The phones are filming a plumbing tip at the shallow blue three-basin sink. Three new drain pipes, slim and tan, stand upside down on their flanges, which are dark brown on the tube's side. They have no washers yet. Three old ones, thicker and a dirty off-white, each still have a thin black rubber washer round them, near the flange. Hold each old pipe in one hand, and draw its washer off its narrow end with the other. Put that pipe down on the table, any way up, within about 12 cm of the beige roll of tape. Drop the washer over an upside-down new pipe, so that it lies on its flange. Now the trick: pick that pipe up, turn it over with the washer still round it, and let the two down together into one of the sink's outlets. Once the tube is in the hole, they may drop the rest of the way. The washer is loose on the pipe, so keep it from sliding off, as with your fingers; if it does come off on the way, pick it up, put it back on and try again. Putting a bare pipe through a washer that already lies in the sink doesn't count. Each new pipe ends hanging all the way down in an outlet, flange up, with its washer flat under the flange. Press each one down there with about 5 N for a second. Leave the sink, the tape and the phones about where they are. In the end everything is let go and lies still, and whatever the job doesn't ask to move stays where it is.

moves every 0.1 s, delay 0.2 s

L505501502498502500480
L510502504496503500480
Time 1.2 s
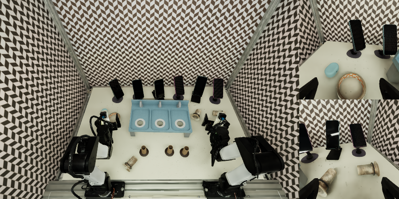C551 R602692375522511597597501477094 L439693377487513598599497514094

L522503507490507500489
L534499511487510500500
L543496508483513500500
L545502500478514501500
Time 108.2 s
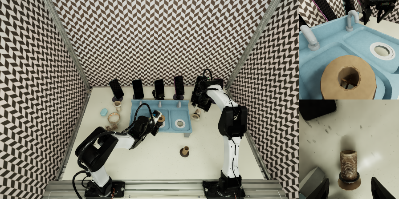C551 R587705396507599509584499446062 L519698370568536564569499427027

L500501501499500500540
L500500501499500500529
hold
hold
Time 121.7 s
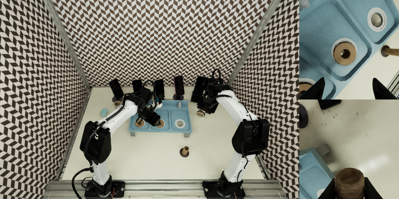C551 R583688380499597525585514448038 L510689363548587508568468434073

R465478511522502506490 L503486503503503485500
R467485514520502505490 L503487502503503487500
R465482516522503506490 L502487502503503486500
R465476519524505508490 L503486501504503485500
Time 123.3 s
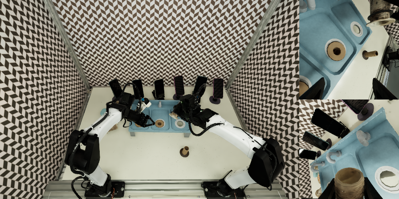C551 R541676376475567570574560469038 L504684360578562508552443436073

R467487501521505514490 L501485500503502486500
R474484504518505513490 L501486501503502488500
R479485506516506512490 L502486502503502489500
R483488506514506512490 L502486501503502490500
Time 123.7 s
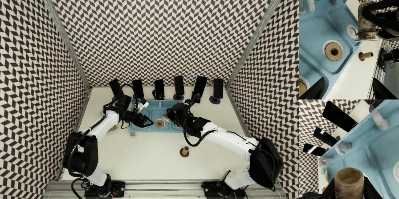C551 R531678372470556577570568477038 L503683359583555508547439436073

R484493501513505510490 L502487501503502491500
R486494500511504509490 L502488501503502491500
R488492501511504509490 L502488501503502492500
R490489503510505509490 L501489501503502493500
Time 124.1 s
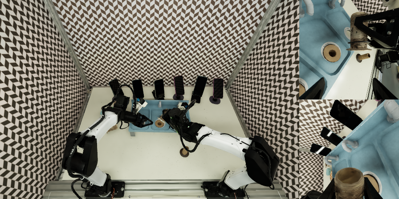C551 R525681371469548582566573482038 L503682359586550508543436436073

R491489502509504509490 L501489501503502493500
R493490503508504508490 L501490501503502494500
R494491502508504507490 L502491500502502494500
R494492501508503507490 L502491501502501494500
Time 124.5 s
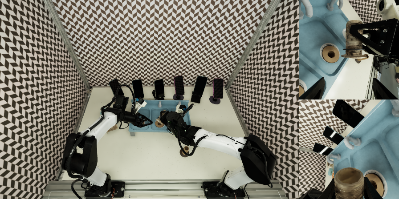C551 R523681370468544584563576484038 L502681359588547508541435436073

R494493499507503507490 L501491501502501494500
R496492501506503506490 L501492501502501496500
R497489502506503506490 L501494501502501497500
R498489503506503506490 L501496500
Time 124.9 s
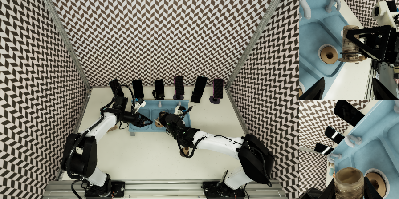C551 R521682370468542585562577486038 L502680359589544508538434435073

R498489503505503506490 L500498500
R498490503505502505490 L500499500
R498491502505502505490
R498492502504502505490
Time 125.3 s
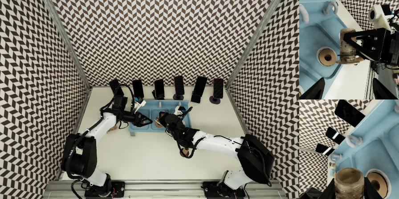C551 R521681370468541586561578486038 L503678359591542508536434434073

R498493502503501504490
R499494502502501503490
R500496501
hold
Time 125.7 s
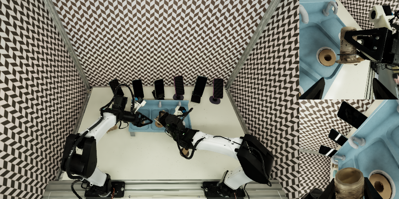C551 R521680370468537587558580488038 L503678359591542508536434434073

hold
hold
hold
L505504502
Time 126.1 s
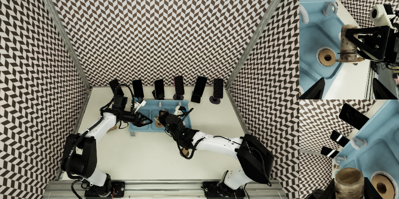C551 R521679371468536588557581488038 L503678359591542508536434434073

L511506504502500499500
L518509505
L521513505502501499500
L523513505
L519515507501500501500
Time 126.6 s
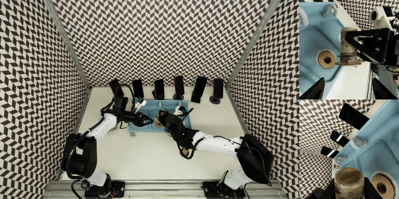C551 R521679371468536588557581488038 L506678359592539508534435432073

L516516508501498501500
L512515507
L511515507
L511514507
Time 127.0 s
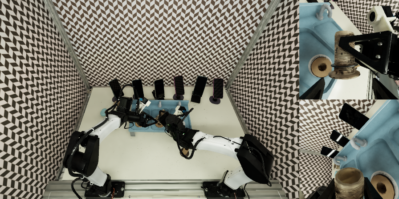C551 R521679371468536588557581488038 L510680360592538508532435431073

L512514506
L512515505
L509515504
L507513504
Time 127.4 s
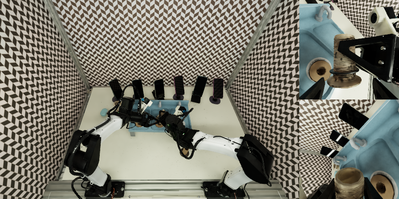C551 R521679371468536588558581488038 L513681361592537509532435431073

L506511504
L505510504
L505510504
L505510503
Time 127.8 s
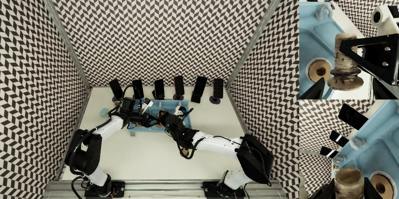C551 R521679371469536588558581487038 L513681361592538509533435432073

L504509503
L502506502
L500503502
L499502500
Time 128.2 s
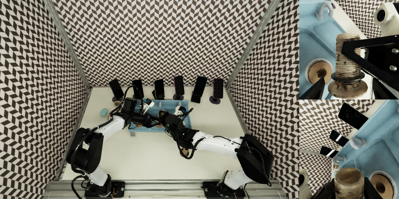C551 R521679370468536588558581488038 L515683361592539509534436431073

hold
hold
hold
hold
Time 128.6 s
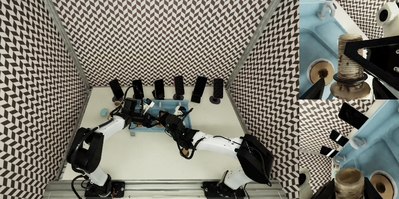C551 R521679370468536587558581488038 L515684362591539510535436431073

L500500499500501500464
L500500500500501500464
L500500500500500500481
L499501501500500501482
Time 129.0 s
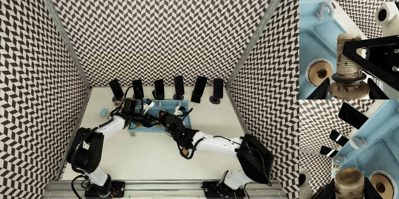C551 R521680370468537587558581488038 L515684361592539509534436431056

L499501501500500501482
L499501501500500501482
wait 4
R500499501501500500529
R500499501501500500529
R500499501501500500521
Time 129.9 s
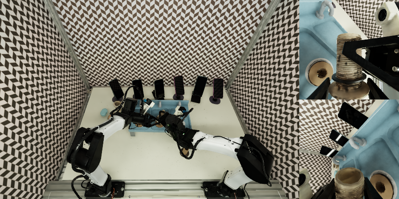C551 R521680370468537587558581487041 L515684361592539509534436431056

L501494501
L502492501502500497490
L502492501502500497490
R500501500498498500500 L502492501502500497490
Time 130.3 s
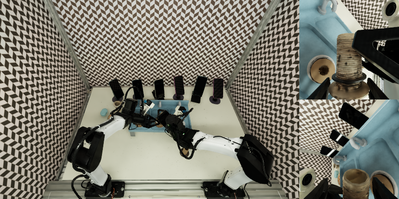C551 R521679370468536588558581488065 L514686361591542508536435433056

R499502499497496500500 L501493500
R497503498492489501500 L501494499
R496504496489484501500 L501496498
R495506494485480502500 L500497498
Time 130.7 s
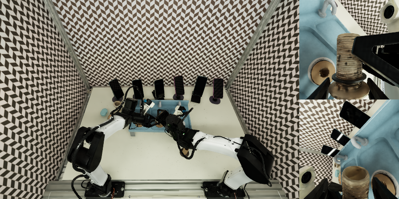C551 R520679370465536587557581489065 L515685362591540510536436432056

R491505491483476502500 L500497497
R487505489482474503500 L500498497
R485503488482473504500 L500499496
R485503485482472504500 L500500497
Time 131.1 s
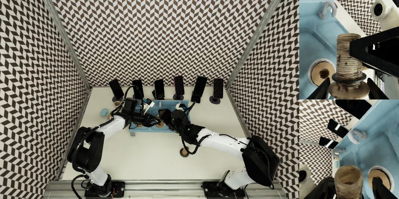C551 R521680370450546573557581487065 L515684362591540510535436432056

R486503484481472504500 L500501498
R486505484481471504500
R487509484480471503500
R487515482479471502500
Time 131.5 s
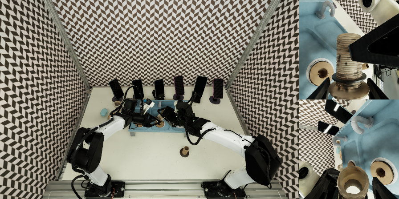C551 R519678369435551556555582489065 L515684362592539510535436432056

R488516480478471502500
R489514479478471502500
R491512480478471503500
R492511479478472503500
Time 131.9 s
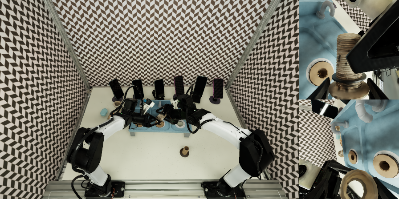C551 R517679368422556528556582489065 L515684361592539509534436432056

R494511477477472503500
R496510476477474504500
R498509476478476504500
R500508477481482503500
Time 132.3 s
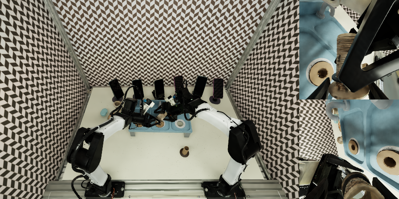C551 R514680367418556504556582491065 L515684361592539509534436432056

R501506479483487503500
R502504481486492502500
R502503486488495502500
R501503489490497502500
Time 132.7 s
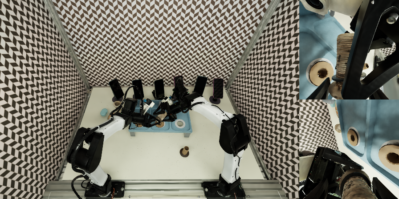C551 R514681365417555486556582492065 L515684361592539509534436432056

R501503492490497501500
R500503493492498501500
R500503495493499501500
R501502495496500500500
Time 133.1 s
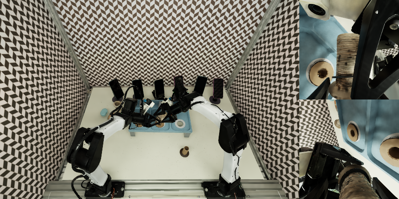C551 R514681363417553481555583490065 L515684361592539509534436432056

R501501497
R501502499
R501502500
R501502500
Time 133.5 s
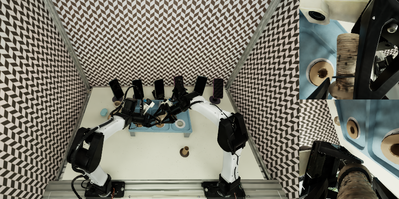C551 R514681362417551478555583487065 L515684361592539509534436432056

R501502500
R501502500
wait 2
R500500501501500500466
R500499502501500500466
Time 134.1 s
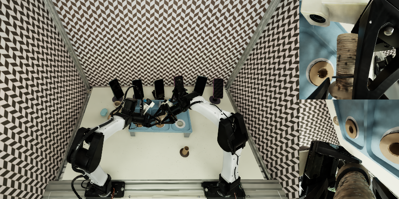C551 R514682361417552478555582486065 L515684361592539509534436432056

R499498501501500501482
R498496501501499501485
R498497501501499501486
R498497501501499501486
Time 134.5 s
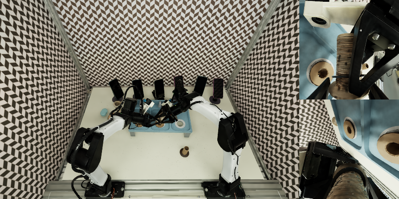C551 R515682361418552478556582485047 L515684362592539510534436431056

R498497501
R498497501
R499498501
R499498501
R499498501
R499498501
R499498501
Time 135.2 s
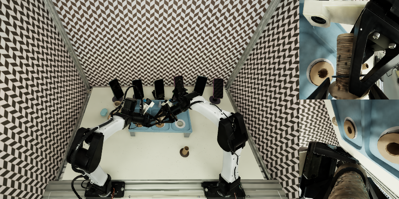C551 R514682362418552478556581485047 L515684362592539510534436431056

R499498501
R499498501
R499498501
R499498501
R499498501
R499498501
R499498501
R499498501
R499498501
R499498501
R499498500
R499498500
R499498501
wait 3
R503497504
R506495507
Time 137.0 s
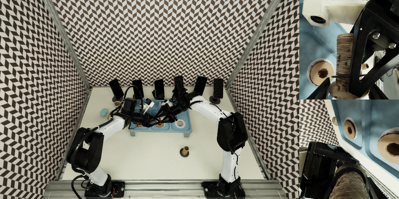C551 R514682362418552478556582485047 L515684362592539510534436431056

R514491515
R523487522 L500502498
R530484528 L499503497
R535484529 L499504494496502501490
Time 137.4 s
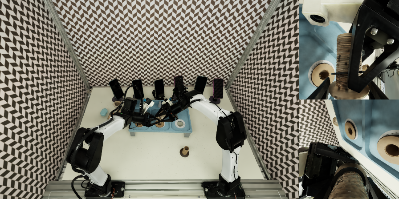C551 R517680365418552477556582485047 L515683363592538512535438430056

R534490519503500498490 L497505493495502501490
R532496508505501495490 L496504493496502501490
R526506489507501490490 L481503496497499505490
R522514472507502484490 L468497506501496507490
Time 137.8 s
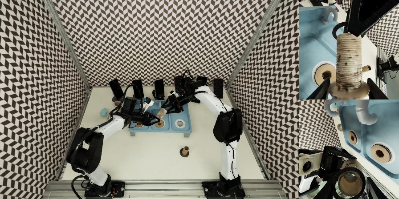C551 R525675375416551481554583488047 L514684363591540512537437431056

R517514468505502484490 L469492510504495506490
R517514471508503482490 L462485516508493507490
R517519476508504481490 L459480518511493509490
R521528473507506479490 L452480519512492511490
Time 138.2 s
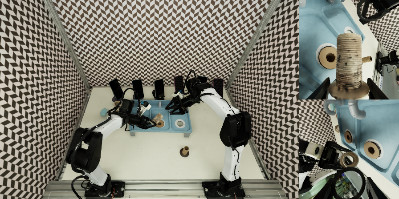C551 R530675371418556487557582495047 L508689359587548507542434438056

R519525479504506481490 L461482518511493509490
R519524480505507481490 L461489518510493510490
R520524480506508481490 L460494520510493512490
R523528473506508479490 L453496524511491513490
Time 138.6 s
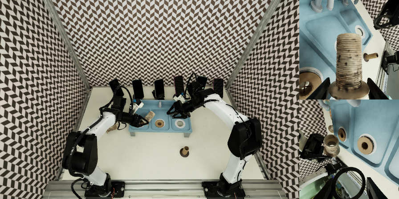C551 R532677365423564495564577503047 L496687362582555513551439439056

R521523479505508481490 L460494524512492511490
R522522482506508481490 L460496523511492512490
R523525482507509481490 L458497522511492513490
R526530476507509479490 L451498524511491514490
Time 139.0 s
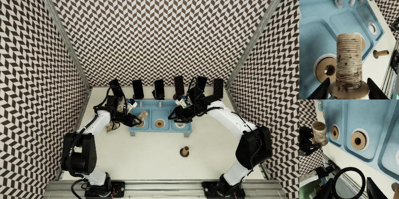C551 R534679360429571503570570508047 L485689364575563519560445442056

R524526480505509481490 L456497523511492512490
R525524483506509481490 L456497521510493513490
R526525483507510481490 L454498518509493514490
R528529478508510479490 L447500518508492515490
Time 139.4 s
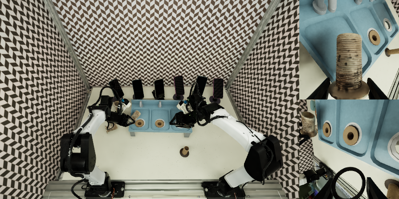C551 R537682354437577512577562513047 L474692366566571525569454444056

R526525482506510481490 L454499517507493513490
R527523485508511482490 L454500514506494514490
R529525486509512481490 L452501511505494515490
R531529480509512479490 L445504509504493516490
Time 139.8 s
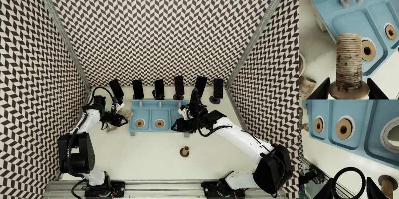C551 R539685348445581521583553516047 L462694367557577529576463447056

R529524486508511482490 L452502509503494513490
R530523488509512482490 L452503508503495514490
R532524488510513481490 L451504507503495515490
R533526482511513479490 L444507506502494516490
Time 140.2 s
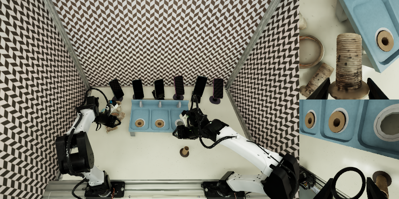C551 R541688342452583528588545518047 L452696367549582530582469451056

R531522488509512482490 L453504507503495513490
R533521491510513482490 L453507509503495514490
R535522492511514481490 L454509511504494514490
R535523488512513481490 L451511512504493515490
